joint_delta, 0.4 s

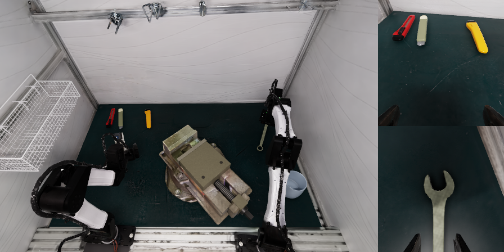R joints -9 154 151 -66 4 11, 581 -407 47, 33 -12 -94, -35 -94 -1, 37. L joints -3 90 22 41 -15 -6, 381 332 69, 88 22 -43, 23 -97 -2, 92. Camera -118 -63 870, 63 8 -78, 8 -100 -4

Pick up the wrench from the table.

R500530496504499500499
